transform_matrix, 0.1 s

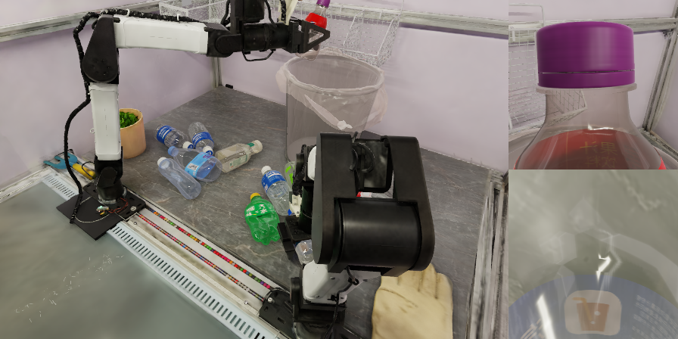R 140 -221 19, -2 -1 -100, 73 -68 0, 84. L 460 -37 384, 79 -61 -1, -61 -79 10, 55. Camera -255 -355 577, 63 45 -63, 58 -82 0
right matrix: 0.680 0.733 -0.017 0.140 0.733 -0.680 -0.013 -0.221 -0.022 -0.004 -1.000 0.019; gripper: 0.084
left matrix: 0.071 -0.609 0.790 0.460 0.078 -0.786 -0.613 -0.037 0.994 0.105 -0.008 0.384; gripper: 0.055

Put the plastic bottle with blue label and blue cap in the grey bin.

right matrix: 0.675 0.738 0.004 0.145 0.738 -0.675 -0.001 -0.218 0.002 0.004 -1.000 0.018; gripper: 0.083
left matrix: -0.070 -0.611 0.789 0.464 0.078 -0.792 -0.606 -0.050 0.995 0.019 0.103 0.369; gripper: 0.015
